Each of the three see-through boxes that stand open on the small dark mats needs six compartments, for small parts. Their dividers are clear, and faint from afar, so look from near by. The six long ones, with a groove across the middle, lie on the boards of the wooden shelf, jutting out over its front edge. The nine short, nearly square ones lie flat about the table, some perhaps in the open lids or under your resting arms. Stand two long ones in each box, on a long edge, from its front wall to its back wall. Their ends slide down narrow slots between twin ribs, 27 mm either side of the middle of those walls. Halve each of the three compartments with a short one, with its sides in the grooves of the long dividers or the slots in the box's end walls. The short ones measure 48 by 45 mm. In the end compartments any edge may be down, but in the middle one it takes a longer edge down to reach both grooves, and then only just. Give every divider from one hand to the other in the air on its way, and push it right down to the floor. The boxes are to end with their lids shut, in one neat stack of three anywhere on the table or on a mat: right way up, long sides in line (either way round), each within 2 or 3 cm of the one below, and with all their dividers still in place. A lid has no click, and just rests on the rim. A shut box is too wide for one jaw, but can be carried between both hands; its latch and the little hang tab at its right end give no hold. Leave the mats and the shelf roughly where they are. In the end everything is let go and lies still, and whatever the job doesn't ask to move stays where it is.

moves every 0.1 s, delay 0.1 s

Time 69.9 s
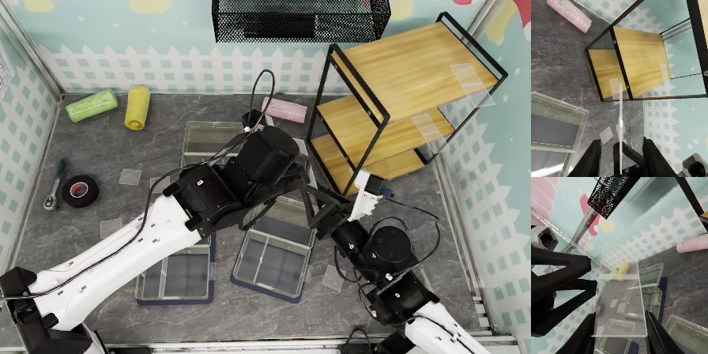C562 R527653325443504582560571538044 L520645332552561560575434502039

L511510508
L509506507
L508503506
L507502506
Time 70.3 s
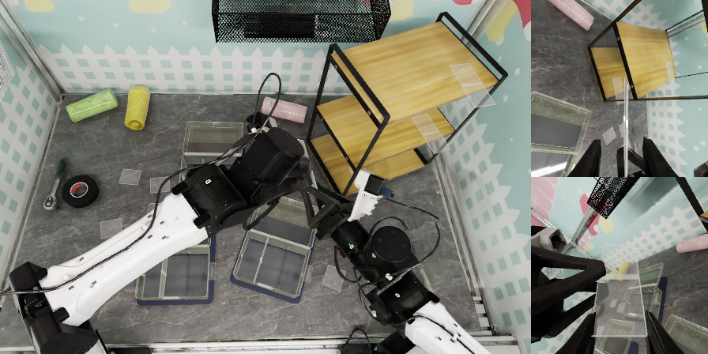C562 R527653325443504582560571538044 L521647333551562559576435502039

L507502505
L507502505
L507502505
L506502505
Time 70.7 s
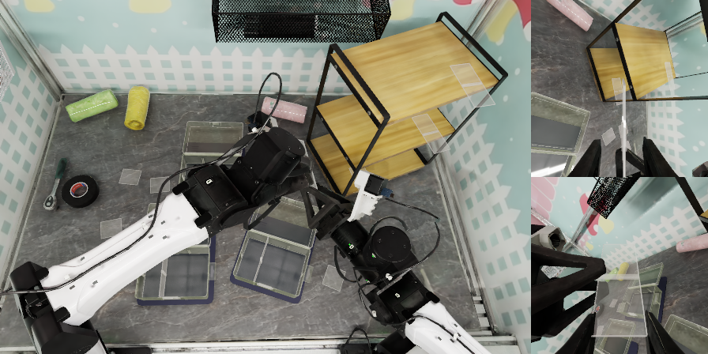C562 R527653325443504582560571537044 L522647333551562560576435502039

L503502503
hold
hold
hold
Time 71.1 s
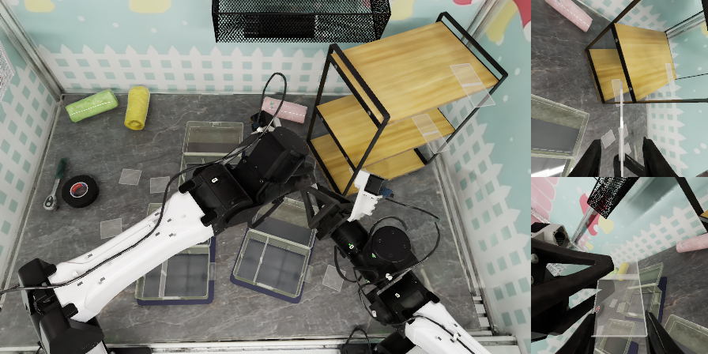C562 R527653325443504582560571537044 L523648334551562560576435502039

hold
L500500500500500500461
L500500500500500500461
L500499500500500499483
L500500500500500499494
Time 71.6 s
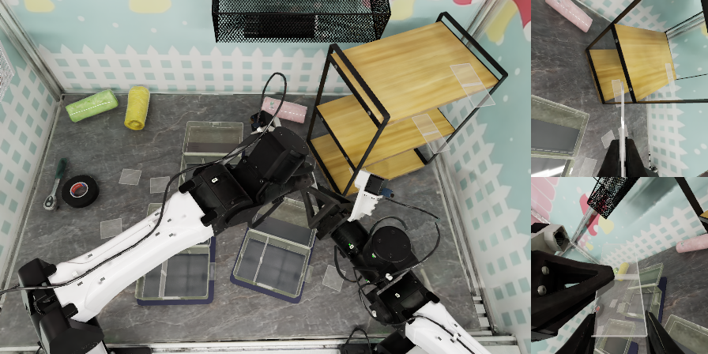C562 R527653325443504582560571537044 L523648334551562560576435502006

L500500500500500499494
L500500500500500499494
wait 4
R500500500500500500519
R500500500500500500519 L500500500
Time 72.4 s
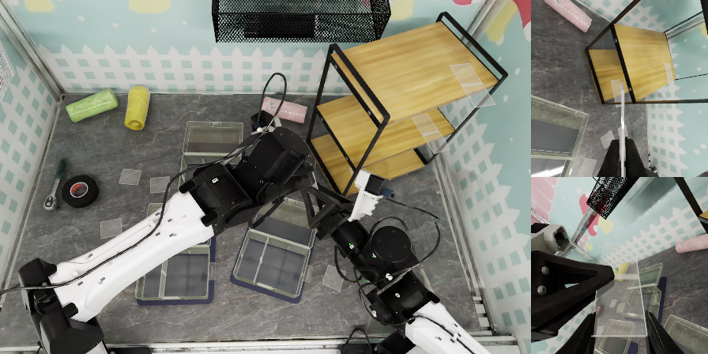C562 R527653325444504583560571537044 L523648334551561561576435502006

R499499500500500500517
hold
R503499493 L499500498
R507499487 L498501498
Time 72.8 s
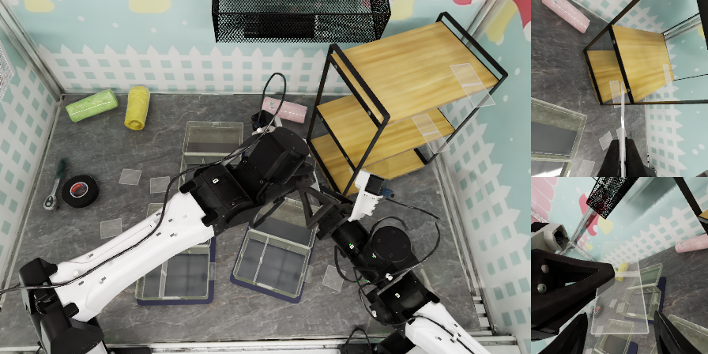C562 R527653325444505583560571537061 L523648335552560561575434501006

R520495483500500497500 L498501498
R531495483499501494500 L498501498
R532499487497501492500 L499501498
R531499496496500489500 L488505491497499504494
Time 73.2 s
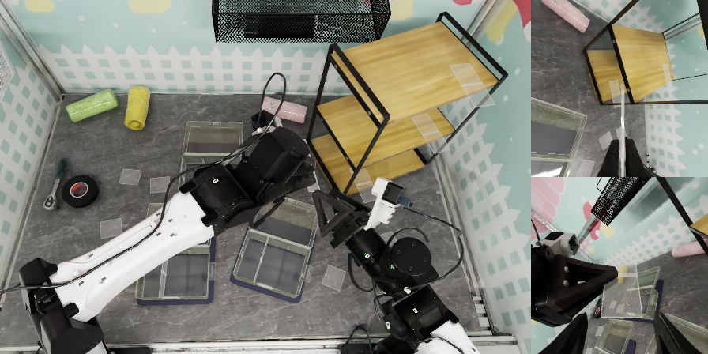C562 R535650321446502584562569538061 L524648335552560561575434502006

R529494505495498487500 L478509484495498506494
R531488511496498486500 L469512479494497507494
R530485510497497486500 L464514477493496508494
R527486508498495486500 L464517478493496508494
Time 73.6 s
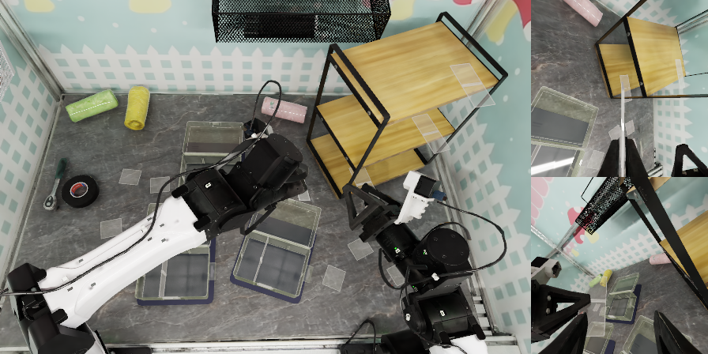C562 R548646324453510587571563531061 L518651330548566558578438506006

R527486508498495486500 L464522480493495509494
R528485508498495486500 L463527480492495511494
R528483509499495485500 L462527481492494511494
R529483509500495485500 L462526482492494511494
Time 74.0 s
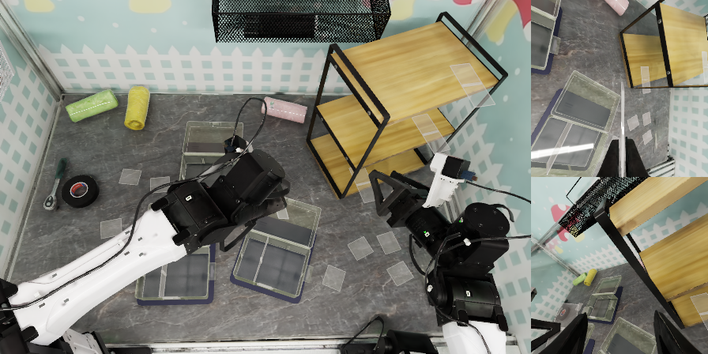C562 R561642329457519588580554527061 L508658323541574553583445513006

R529483509500495485500 L461525481493494511494
R530484510499496486500 L461525481493494511494
R530483509500496486500 L460526481493494512494
R531481510500497485500 L460526481492494512494
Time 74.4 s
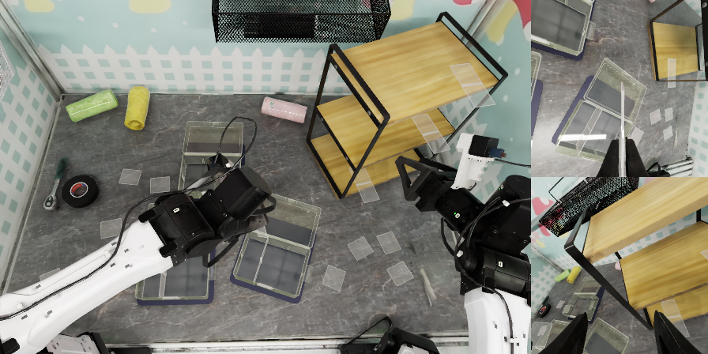C562 R573638334461527588586543525061 L498665316532582547586454520006

R532483510500497485500 L459526482492494512494
R533484511499498486500 L458526482492494512494
R534485510499498486500 L457526482492494512494
R534485511499499486500 L457526481492494512494
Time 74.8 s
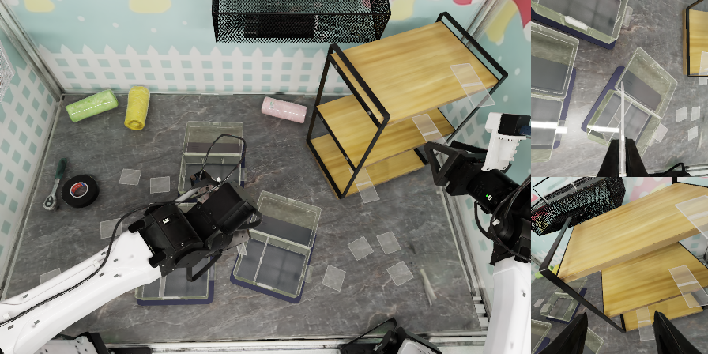C562 R586633339466532588592530524061 L488673309523588541590464527006

R534485511499499486500 L458526481492494512494
R534485511498499487500 L458527481492494513494
R535485511498499487500 L458527481492494513494
R533487510498499488500 L460525482492495512494
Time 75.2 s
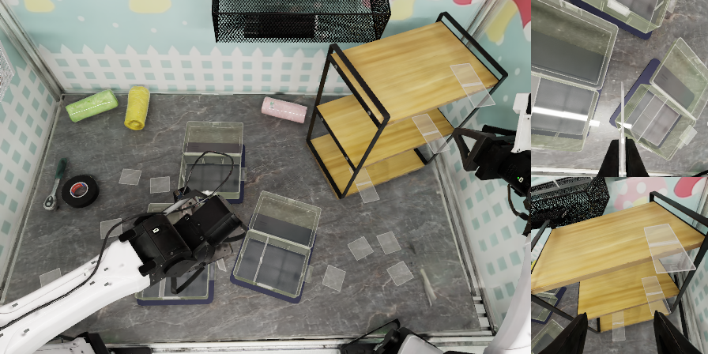C562 R598627344473537589596517522061 L478681303513593534591475533006

R523492507498499491500 L467518487494496510494
R516498508498499493500 L472516489496496508494
R511501509498500495500 L477515491497497507494
R512501511498501496500 L478516491497497506494
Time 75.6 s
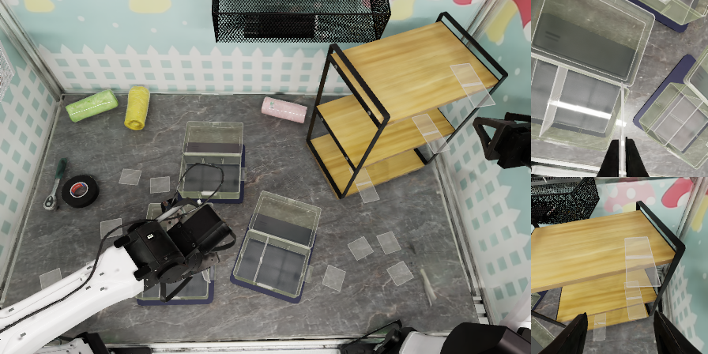C562 R605624348476540589597508523061 L470687299506596529592483537006

R511500511499501497500 L481514494498498505494
R510499509499501497500 L483511496499498504494
R508498508499501497500 L486509497500498504494
R508497507 L488508497500498504494
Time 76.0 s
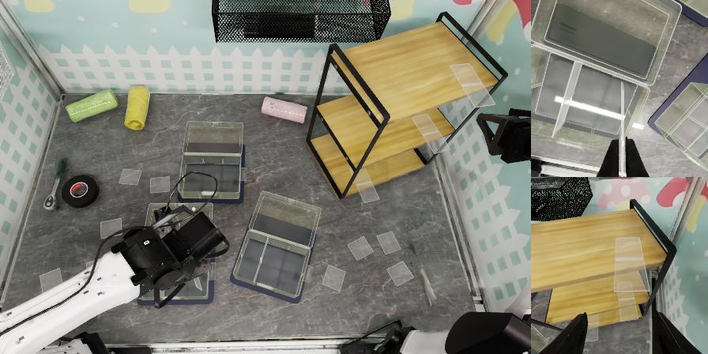C562 R609625351478542588597505522061 L466691296503596526591487538006

R507498507 L488508497499498504494
R506499508500500498500 L487508497499498504494
R505500507 L488507498500498504494
R504499506 L489506499500498503494
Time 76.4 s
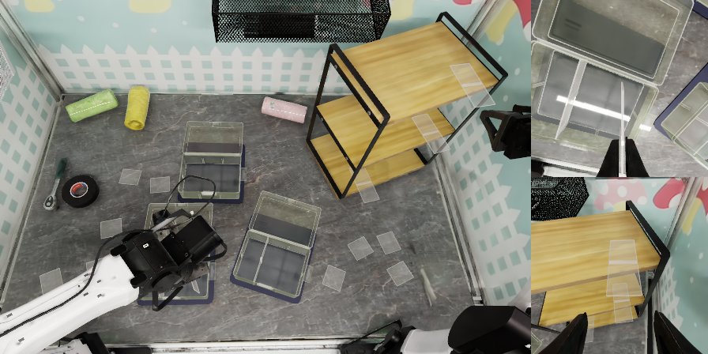C562 R610625352479542588598503521061 L465693295502597525591488539006

R502497504 L491504500500499503494
R502496504 L491502501500499503494
R501496503 L492501500500499503494
R501496503 L492502500500499503494
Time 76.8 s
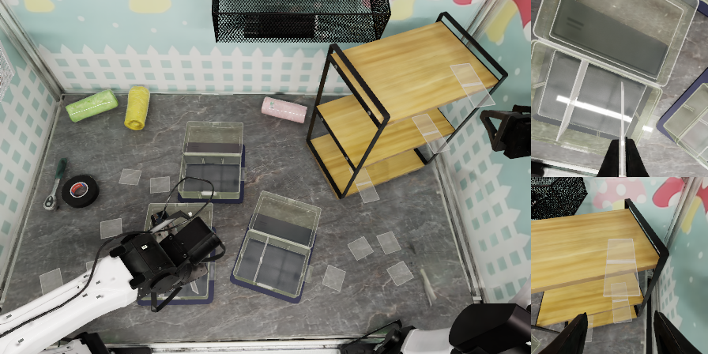C562 R611625353480542588598503521061 L464694295502597526591488539006

R501497503 L492502499500499503494
R500499502 L492502499500499504494
L494501500500499503494
L495500500
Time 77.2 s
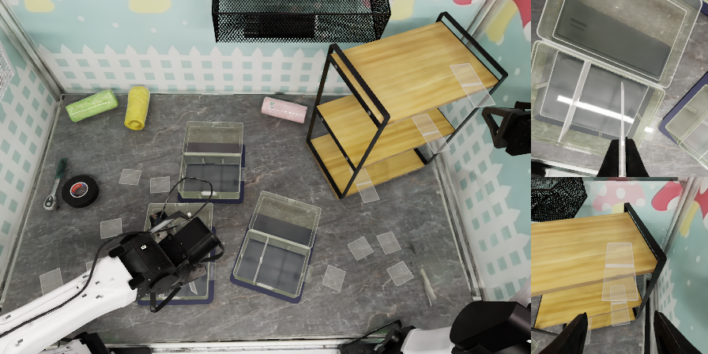C562 R611624354480542589598502522061 L463694295500597526591489540006

L496501500
L498500499
hold
hold
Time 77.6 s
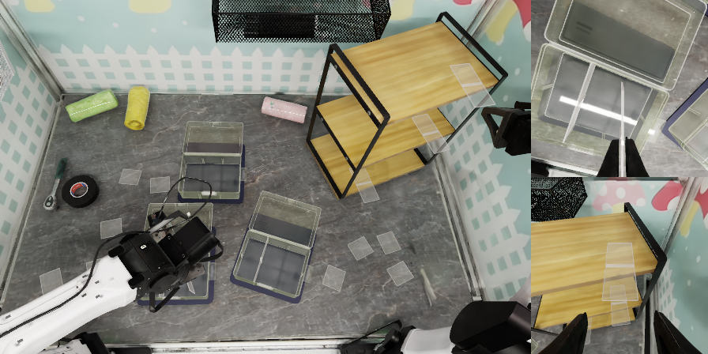C562 R611624354480542589598502522061 L462694295499597526591490540006

hold
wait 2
R499509509 L501501501
R497515517501500499500 L500502502501500499494
R497520521 L499503503
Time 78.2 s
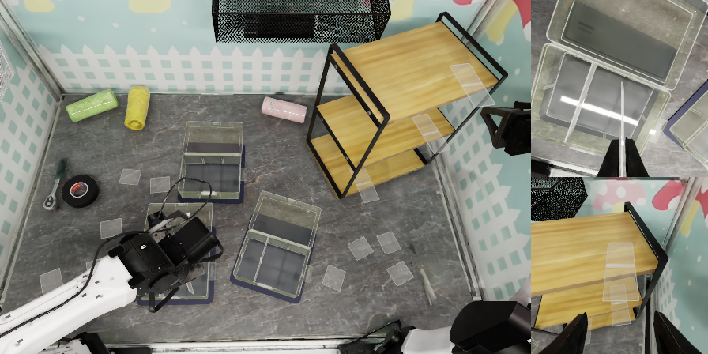C562 R610625354479542588598501522061 L462694295499597526591491540006

R500518517 L499503503
R504512516 L500503503
R504507515 L502503503
R501507515 L502504503
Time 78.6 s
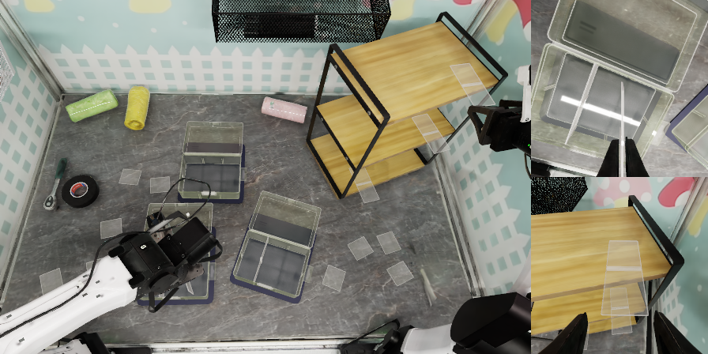C562 R609630359479543588597500523061 L462695295498597525591491541006

R501508513 L502504503
R502507509 L501506503
R503506505 L501508502
R503505503 L501510502
